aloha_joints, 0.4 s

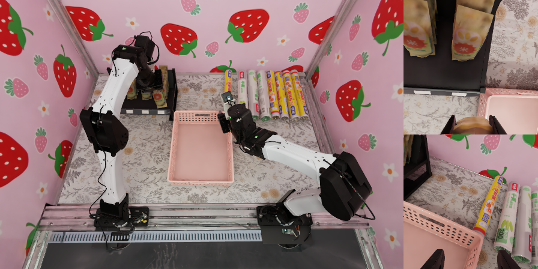R joints 41 78 47 4 25 0, 355 -99 197, 89 19 -42, 29 -94 19, 54. L joints -14 124 133 -80 4 -21, 461 185 207, 30 -14 -94, 8 -98 17, 32. Camera -167 -3 889, 51 1 -86, -1 -100 -1
[-0.237, 2.160, 2.325, -1.393, 0.064, -0.359, 0.34, 0.720, 1.359, 0.814, 0.064, 0.441, -0.001, 0.58]

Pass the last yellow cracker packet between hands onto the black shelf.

[-0.160, 2.137, 2.231, -1.274, -0.047, -0.132, 0.32, 0.544, 1.289, 0.932, -0.251, 0.239, 0.072, 0.56]
